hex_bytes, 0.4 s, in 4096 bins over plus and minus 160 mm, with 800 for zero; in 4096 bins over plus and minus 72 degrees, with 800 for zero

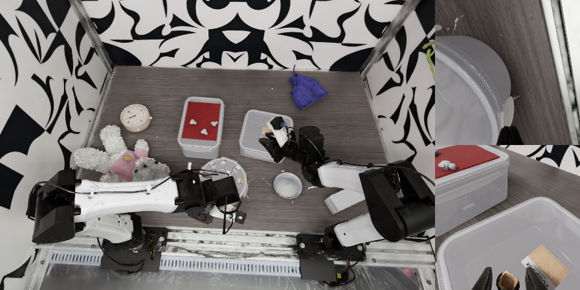R 157 752 428, -63 43 65, 72 0 69, 28. L -31 755 198, 13 97 19, -38 23 -90, 0. Camera 843, -1 88 47, 100 1 0

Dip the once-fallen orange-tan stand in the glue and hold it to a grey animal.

83B7EF76B7EF79B767B4B6BF3C16BD7DD7D256E8FB
